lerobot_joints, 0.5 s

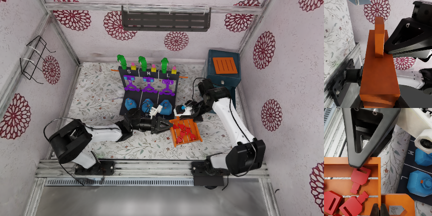R joints 13 78 71 -76 -41 -88, 204 -143 219, -7 64 -76, 97 22 10, 3. L joints -52 90 34 49 40 -82, 166 -81 203, -4 -100 -9, -8 -9 99, 36. Camera -150 -33 972, 48 -1 -88, 0 -100 2
{"right_j1.pos": 13.4, "right_j2.pos": 78.4, "right_j3.pos": 70.8, "right_j4.pos": -76.5, "right_j5.pos": -40.9, "right_j6.pos": -88.4, "right_grip.pos": 3, "left_j1.pos": -51.6, "left_j2.pos": 89.8, "left_j3.pos": 33.9, "left_j4.pos": 48.5, "left_j5.pos": 39.8, "left_j6.pos": -81.9, "left_grip.pos": 38}

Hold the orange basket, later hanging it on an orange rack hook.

{"right_j1.pos": 13.4, "right_j2.pos": 78.4, "right_j3.pos": 70.8, "right_j4.pos": -76.4, "right_j5.pos": -41.0, "right_j6.pos": -88.4, "right_grip.pos": 24, "left_j1.pos": -51.6, "left_j2.pos": 89.9, "left_j3.pos": 33.9, "left_j4.pos": 48.5, "left_j5.pos": 39.9, "left_j6.pos": -81.9, "left_grip.pos": 0}
